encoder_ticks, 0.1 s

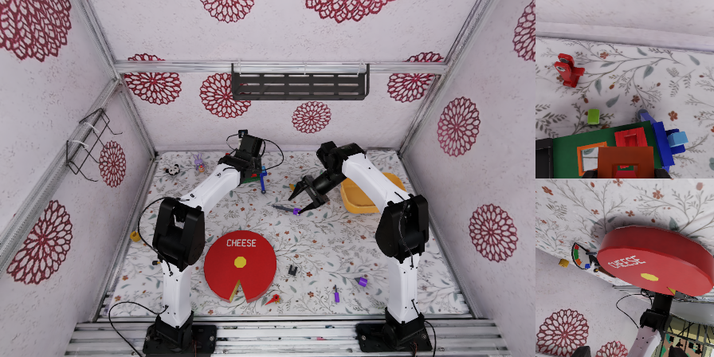R joints 20 122 113 -79 -49 69, 348 -40 176, -23 71 -67, -78 -55 -31, 46. L joints -24 118 101 -29 -19 -22, 533 127 176, 75 2 -66, 7 -100 4, 31. Camera -129 61 885, 64 -1 -77, -1 -100 0
2270,3439,3335,1152,1494,2835,46,1774,3392,3201,1721,1828,1802,31

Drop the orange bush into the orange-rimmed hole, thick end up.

2270,3440,3335,1152,1493,2835,47,1788,3474,3284,1625,1761,1708,20
